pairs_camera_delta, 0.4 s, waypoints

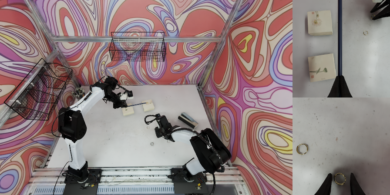R 96 233 921, -17 16 97, 94 -27 21, 31. L -143 58 885, 53 48 70, 16 75 -64, 5. Camera 878, 0 -63 -77

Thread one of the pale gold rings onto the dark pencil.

R: position x=+1 y=+6 z=+1 rotation rx=-0.5 ry=+0.2 rz=+0.1 grip=-1 | L: grip=-5
